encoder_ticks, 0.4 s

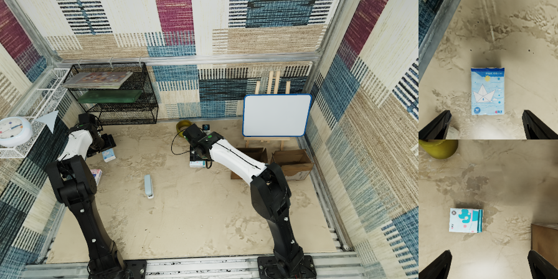R joints 40 119 106 -53 21 37, 417 -30 132, 50 -3 -87, -3 -100 2, 91. L joints 17 127 110 -48 -3 -9, 505 473 78, 35 18 -92, 46 -89 0, 77. Camera -108 -48 901, 62 1 -79, -2 -100 -3
2507,3403,3259,1439,2282,2471,91,2244,3498,3302,1497,2011,1945,77

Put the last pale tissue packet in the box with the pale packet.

2557,3450,3216,1606,2378,2501,92,2244,3500,3303,1498,2009,1945,78
